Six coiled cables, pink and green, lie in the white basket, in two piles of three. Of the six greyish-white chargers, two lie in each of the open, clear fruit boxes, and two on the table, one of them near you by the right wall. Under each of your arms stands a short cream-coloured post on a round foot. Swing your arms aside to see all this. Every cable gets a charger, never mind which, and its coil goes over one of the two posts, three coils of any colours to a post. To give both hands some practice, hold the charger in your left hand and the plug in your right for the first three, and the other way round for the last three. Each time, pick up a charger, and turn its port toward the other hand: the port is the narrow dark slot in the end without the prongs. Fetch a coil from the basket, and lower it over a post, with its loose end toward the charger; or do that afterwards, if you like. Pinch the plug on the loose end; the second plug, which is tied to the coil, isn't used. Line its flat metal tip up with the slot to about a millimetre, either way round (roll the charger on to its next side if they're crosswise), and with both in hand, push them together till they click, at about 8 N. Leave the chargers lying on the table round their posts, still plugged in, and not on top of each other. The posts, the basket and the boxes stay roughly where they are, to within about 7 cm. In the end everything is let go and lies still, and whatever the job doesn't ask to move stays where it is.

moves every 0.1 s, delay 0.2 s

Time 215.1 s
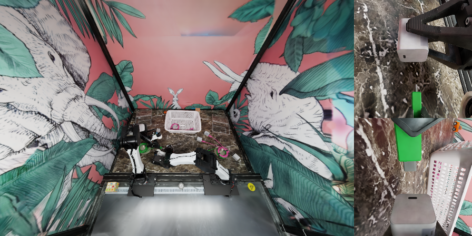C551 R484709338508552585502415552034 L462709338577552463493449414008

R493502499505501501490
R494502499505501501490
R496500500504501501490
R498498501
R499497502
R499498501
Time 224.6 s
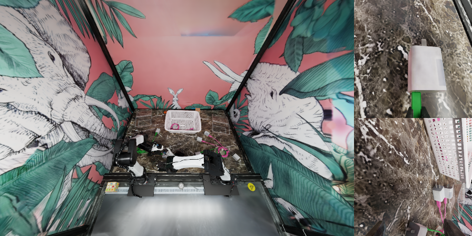C551 R507701324529561574546424545061 L464714325574565485487493401008

R529493497497513503500 L498513502505500501493
R527492498497512503500 L498512501503500501493
R526491498498510502500 L498512500
R526491498498510502500 L498512499
R526492497498509501500 L498513499
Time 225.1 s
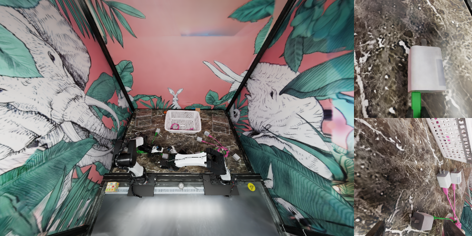C551 R512701324534565568558429540061 L464717326574567490486501401008

R523492498498508500500 L499513498
R520492498498506499500 L499511497
R518492498499504498500 L499509497
R517491498499503498500 L499508497
R516491498499503498500 L499508496
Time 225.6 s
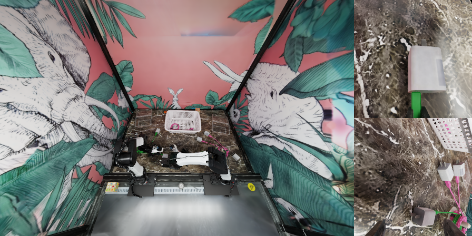C551 R514701324535567565562431537061 L464718326574567490485502401008

R515491498499503498500 L499508496
R513492499499502498500 L499507497
R510496499 L499504499
R506499500
hold
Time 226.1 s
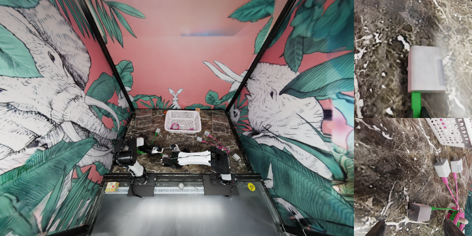C551 R518699323537567564563431536061 L464720325574567489486500401008

hold
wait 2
R502501500500503501492 L500500499500500500514
R506501500500505502492 L500500499500500500514
R515501500500512504495 L500499499500500500512
R522500499500517506500
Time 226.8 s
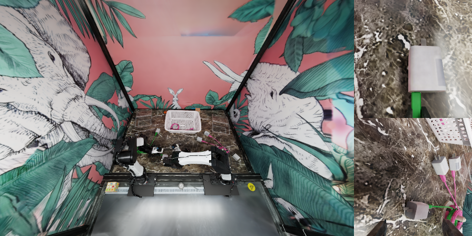C551 R519699323539568563563431535054 L464720325574567489486500401020

R528499498500522508500 L499493500
R531498497500525510500 L498487500
R532498497501526510500 L497474502500499500500
R532499496501526510500 L497462506501498501500
R531500496501526509500 L502458515500494503517
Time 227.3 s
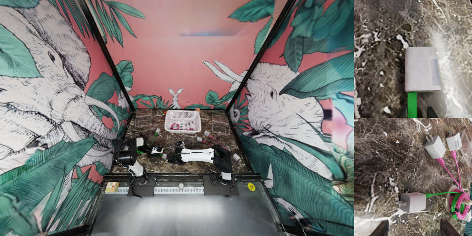C551 R529699324548571551576437517054 L463718325574567489487498401021

R530500495501527509500 L508460519497489504517
R529500495502526509500 L514468524493483505510
R529500495502526509500 L519474530491479506500
R521500495502519506500 L514482527493482505500
R520500496502519506500 L514483534495480506500
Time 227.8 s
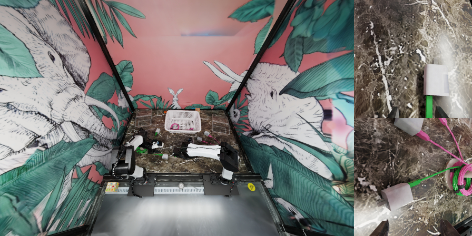C551 R542699323554576536584447488054 L467705332571570497499496400038

R521501496502519506500 L515481539496478506500
R518501497501516504500 L514482535499482506500
R519500498502518505500 L515479540500480506500
R520501497502519506500 L516478543500478507500
R518501497502516504500 L514480538501481505500
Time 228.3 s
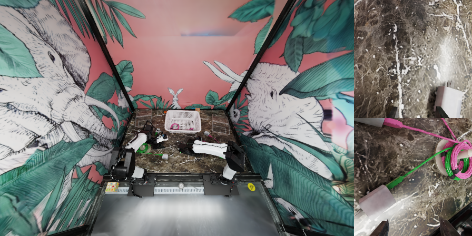C551 R551699323555580524582454465054 L473701342564576505523486404038

R519501498503517505500 L515480541501480505500
R519501498503519506500 L515482542499477506500
R516502497502515505500 L514484537500481506500
R517501499503517506500 L516480540501480506500
R518502499504518506500 L516480542500478506500
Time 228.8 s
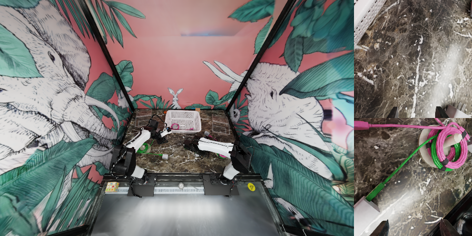C551 R560698322555583513573460445054 L480696353556582514544485412038

R514503499503515504500 L513482537500482505500
R516502500504517505500 L515483538499480506500
R517502500504519505500 L515484538498478507500
R514503500503515505500 L513486532499482506500
R516502501504517505500 L515488533499480506500
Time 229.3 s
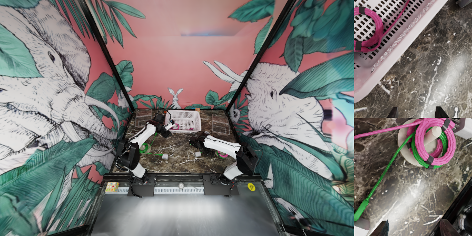C551 R567698321553585505562465430054 L485692365546586521562485423038

R518503501504519505500 L514490535498478507500
R523503501505523506500 L519492543498475508500
R526502501506524506500 L522495545498474509500
R523502501506523506500 L518505542497473509500
R521503501506521505500 L516511540497473509500
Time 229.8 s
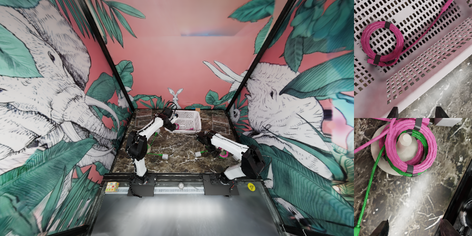C551 R577698321547588495541473413054 L494690378533591525580488441038

R514503502504516504500 L509512529498478508500
R513503503504514503500 L509515527498480508500
R514503503504515504500 L510517527499480508500
R515503503504515503500 L513516529500481507500
R517503503505516504500 L512525525499483507500
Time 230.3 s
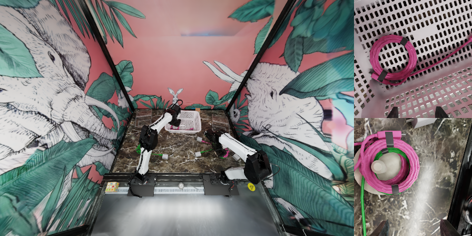C551 R587698320540591487515480403054 L501698392516595526594493467038

R519503504506517504500 L510530522499484507500
R515503504505515503500 L506523517500487506500
R517503504505516503500 L504519512501490505500
R519504505506518503500 L502514508502493504500
R525506505507522504500 L503505508504496503500
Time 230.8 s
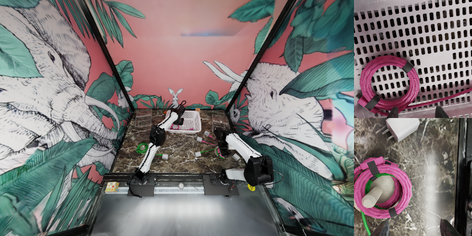C551 R595698320533593483492485401054 L504709398506597522598498482038

R526507505507523503500 L503501508505498502500
R526508506507522503500 L504498508505499501500
R525510507508522503500 L505497507505499501500
R526511508508522503500 L505497507505500501500
R526512508507522503500 L505497507505500501500
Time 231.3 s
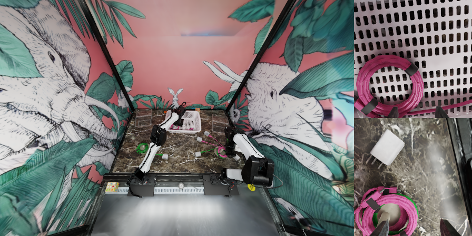C551 R607700319524595481459492409054 L503711398505597522599499485038

R527512509507523503500 L504497507505500501500
R528512510507523502500 L503497506504500501500
R529511512508523502500 L502498505
R529509513509522501500 L501499503
R523505515508516500500 L500501502
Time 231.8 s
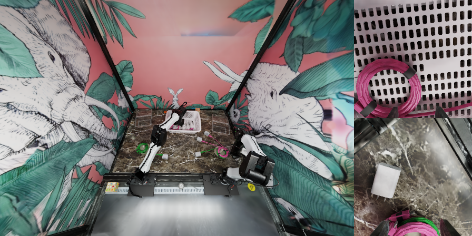C551 R618704317513597480431494428054 L505710400504596526599500485038

R518506516507511499500 L500502500
R515508515506508499500 L500502499
R515511513506508499500 L500502499
R514510511505507499500
R511509510504505499500
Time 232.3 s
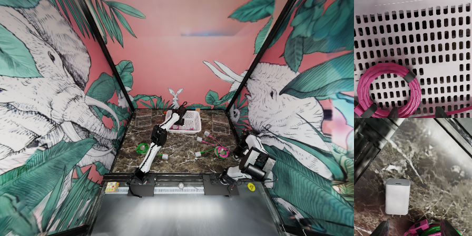C551 R623706318510598483421498439054 L505710400503596527599501485038

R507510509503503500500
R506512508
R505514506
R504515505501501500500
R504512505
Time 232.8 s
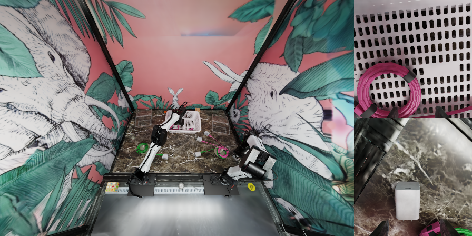C551 R625708319510598486418500443054 L505710400503596527599501485038

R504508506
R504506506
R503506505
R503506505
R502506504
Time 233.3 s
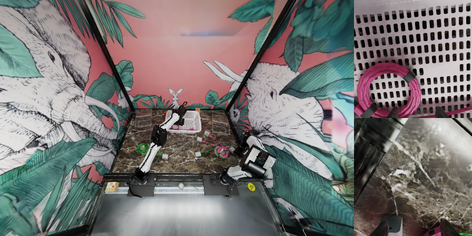C551 R626710320510599486417501444054 L505710400503596527599501485038

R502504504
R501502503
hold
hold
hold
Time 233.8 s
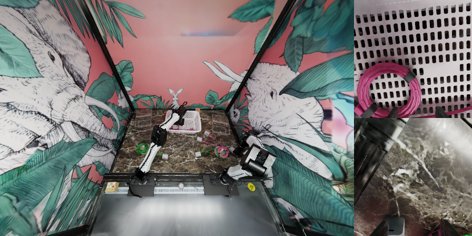C551 R626711321510599487417501444054 L505710400503596527599501485038

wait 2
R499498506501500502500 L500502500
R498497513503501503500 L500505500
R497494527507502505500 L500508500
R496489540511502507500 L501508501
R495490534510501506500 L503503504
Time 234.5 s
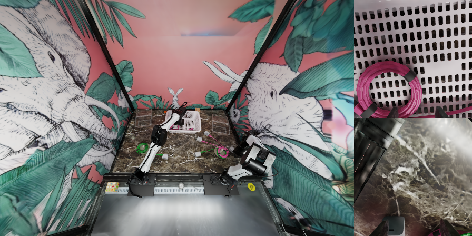C551 R626712323507599488416500445054 L504712399502597525599502485038

R494495531509501505500 L504501506503500498500
R493500529507501505500 L504503506503500498500
R496506527506501504500 L504507505502500498500
R499510524505501502500 L503508505502500498500
R501513515504501500500 L504507506503500498500
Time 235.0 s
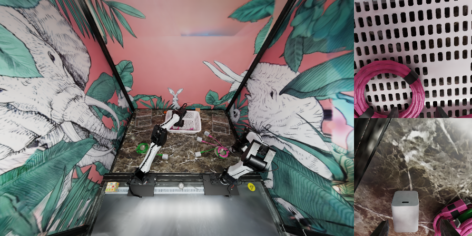C551 R625712335500600497416498446054 L504716398502597524599502485038

R501513511503500499500 L504507506503500498500
R500513507 L504503506503500498500
R499512504 L504500507503500497500
R499511504 L504500506503500498500
R499510504 L503500505502500498500
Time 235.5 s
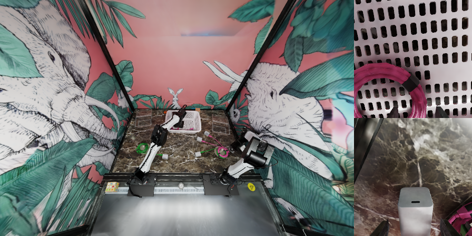C551 R625717337500600499415500447054 L504719399502597524599502485038

R498510503 L503500505
R498509502 L503501505
R498509502 L503503505
R498506503 L503503504
R498504502 L502503504
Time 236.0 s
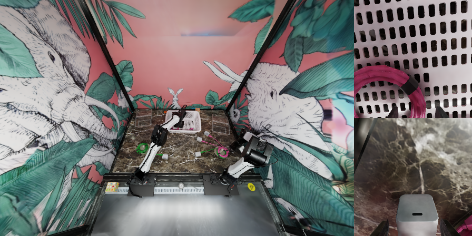C551 R625720337500600500415500447054 L504719399502597525599502485038

R498502502 L502502503
R497502501 L502501504
R497502501 L502501504
R497502500 L502500504
R498501500 L502501503
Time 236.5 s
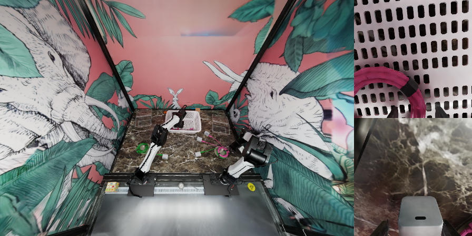C551 R625721338501600500415501447054 L504720399502597525599501485038

L501501502
hold
hold
hold
hold
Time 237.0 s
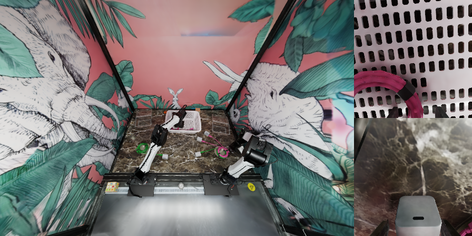C551 R625721338500600500415500447054 L505720400504597526599500485038

R499500500500500500464 L500501500500500500471
R500501500500500500464 L500501500500500500471
R500501500500500500481 L500501500500500500484
R500501500500500500485 L499500500500500500495
R500494500500500500485 L499500500500500500495
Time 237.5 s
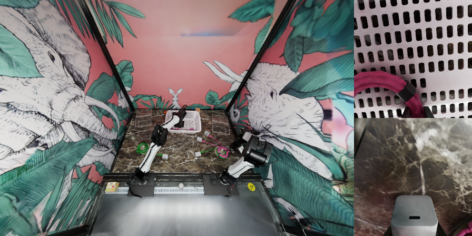C551 R625721338500600500415500447034 L505720400504597526599500485015

R500488500500500500485 L499501500500500500495
R500473500 L500496499
R500459500 L500492499
R502459503 L500492499
R501451502 L500477499
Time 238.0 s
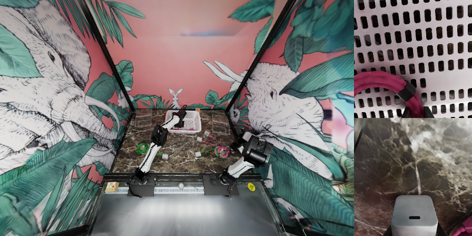C551 R624719337499600498416498447034 L505720400504597526599500485015

R498448498501499499490 L499461499
R496452497500496499490 L498448500502500499490
R494458497501493498490 L497445498503499499490
R491468495500490498490 L493450492501499500504
R490476495500487497490 L489446489501498500500
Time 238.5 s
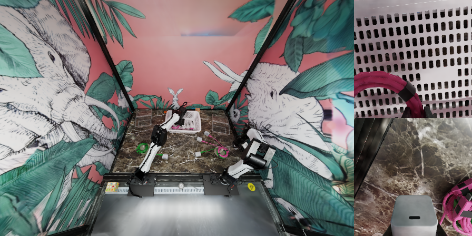C551 R625704339500600501416501445034 L506710401506596528599499485015

R492480497501484495490 L487439489503497499490
R493482499503482494490 L485438486503497498490
R497485499502486494490 L487446488504497498504
R496488497501486494490 L485439489506496497500
R496490497501485494490 L483436489507495497490
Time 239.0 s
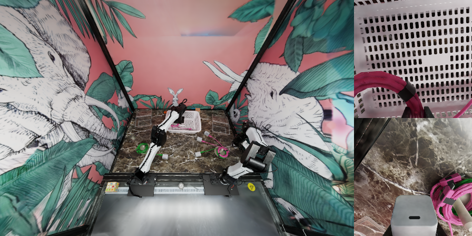C551 R620699339502600502428503431034 L503697397505596527599499486015

R494490496501483493490 L479435486506494497490
R497489498502486494490 L481446489505495498504
R498489499503486493490 L480443490507495497500
R498490500503485493490 L478441488508494497500
R495490500503482492490 L476435485508494497490
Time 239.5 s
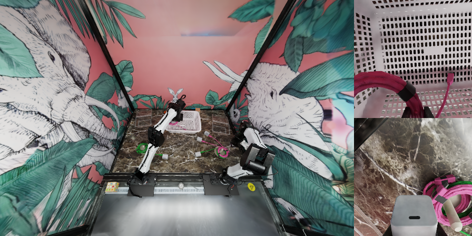C551 R616699339504600502439504421034 L500685394506595529599497489015

R498489501503486493490 L479445487507495497490
R498489502504485492490 L475448485506494498504
R498489502504484492490 L471452481505493499500
R496489502503482491490 L469453479504492499500
R496489503504481491490 L463459474502491501490
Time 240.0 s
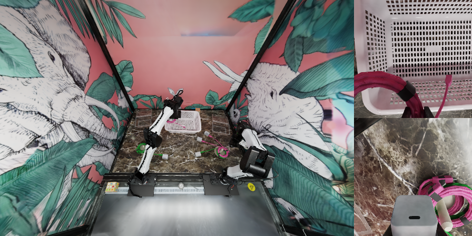C551 R612698338508600504457507410034 L493670390508594534600494494015

R497489503504481491490 L458467470500490502490
R497489502504481491490 L455475467498489503504
R497489503504481491490 L455482468497489503500
R496489503504481491490 L456486470498489503500
R496489504504481491490 L458490470498489503490
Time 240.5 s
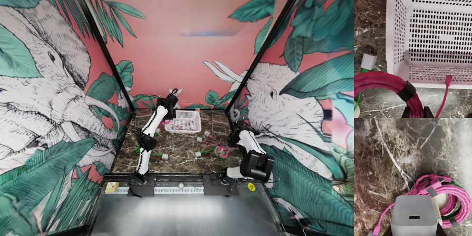C551 R608698338511599507477509403034 L481664381503596529600496503015

R496489504504481491490 L460497472500490503490
R497489505504481491490 L463502476503490502504
R497489505504481491490 L465506479504491501500
R497489505505481490490 L468508483507491500500
R496488505505482490490 L470510487508491500490
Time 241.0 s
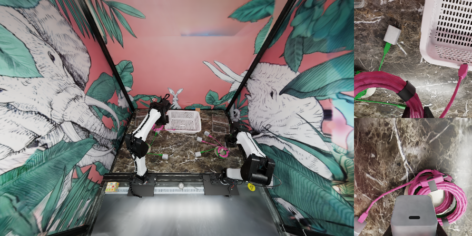C551 R603697338515598510503510401034 L465671367495598519599502515015

R496488505505482490490 L471512487509491500490
R500488506505487492490 L480502496509493500504
R500490505505487492490 L479503496509494500500
R499490506505486492490 L477506495509493500500
R496490506505483491490 L471514487507492500490
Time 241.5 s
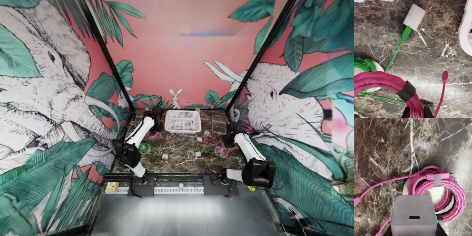C551 R600696338518597514520510403034 L457679361494598520598502522015

R499489507506487492490 L478505492507494500490
R500489507506487492490 L479504495508495500504
R499489507506486492490 L479508494508495500500
R496490507506484491490 L472516487507494501500
R498490507506487492490 L479508492506496501490
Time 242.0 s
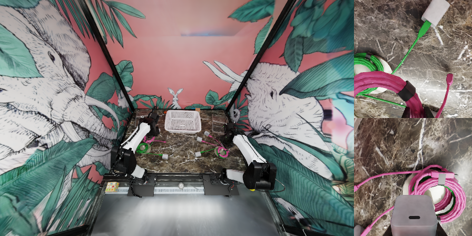C551 R597696338520596517538509408034 L448689354492598520595501530015

R498490508506486492490 L481507495507496501490
R497490509506485491490 L481510496507496501504
R496490509506484491490 L478515491506496501500
R493490509507481490490 L480513493505497501500
R492490509507478489490 L485508498507498501490
